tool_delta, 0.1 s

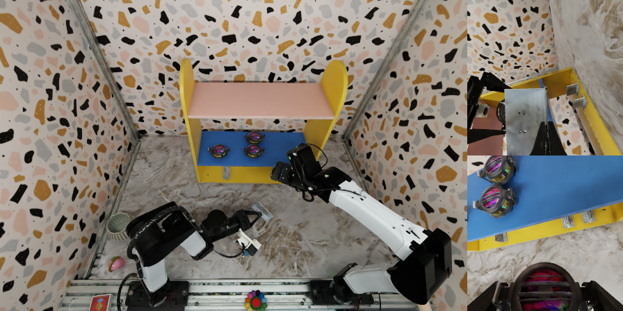R 195 660 459, -16 75 64, 93 33 -15, 86. L 99 754 345, 90 11 41, -20 96 18, 2. Camera 880, 1 77 64, 100 -1 0

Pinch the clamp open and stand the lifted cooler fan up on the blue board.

R544495503499536490493 L502501500499501500498
